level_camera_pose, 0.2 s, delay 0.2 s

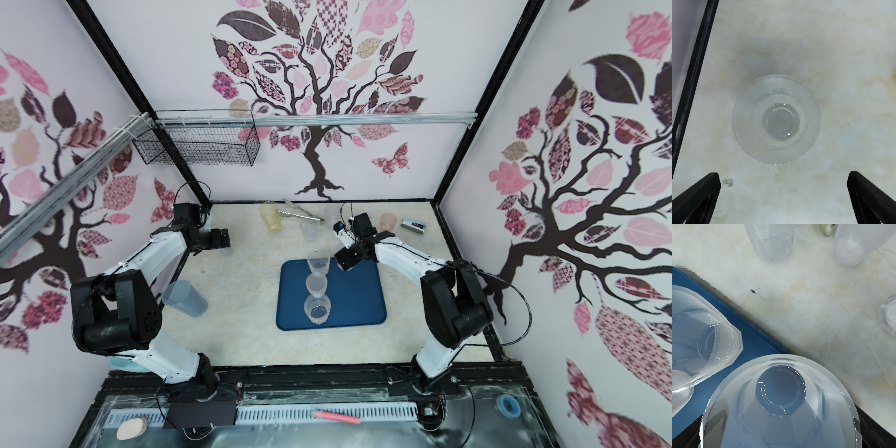R 38 701 441, -35 85 39, 75 0 66, 83. L -451 674 478, -12 84 52, 98 2 19, 89. Camera 800, 0 77 64, 100 0 0
R509675360465585539575500566083 L387668370488584552598502519089

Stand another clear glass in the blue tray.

R508673358462583540574501568059 L386667372489583554598500520090
